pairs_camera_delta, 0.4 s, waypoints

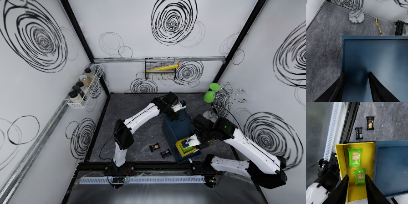R 237 245 642, -23 58 78, -33 -80 50, 38. L 165 100 775, 57 40 72, 35 67 -65, 53. Camera 893, 0 -65 -76

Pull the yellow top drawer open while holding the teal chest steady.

R: position x=+1 y=+9 z=+17 rotation rx=-1.8 ry=+0.1 rz=-2.1 grip=+12 | L: position x=-2 y=-1 z=+12 rotation rx=+1.1 ry=-2.4 rz=-0.5 grip=+1
